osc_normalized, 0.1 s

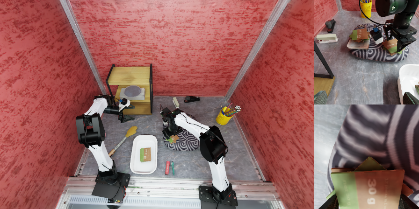R 303 -27 69, 1 -2 -100, 60 -80 2, 67. L 362 249 205, 22 -91 -36, -97 -23 -1, 87. Camera -118 13 883, 64 10 -76, 14 -99 -1

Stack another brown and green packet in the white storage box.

[-0.006, 0.001, 0.059, -0.004, 0.005, -0.005, -0.32, 0.000, 0.000, 0.000, 0.000, 0.000, 0.000, -1.00]
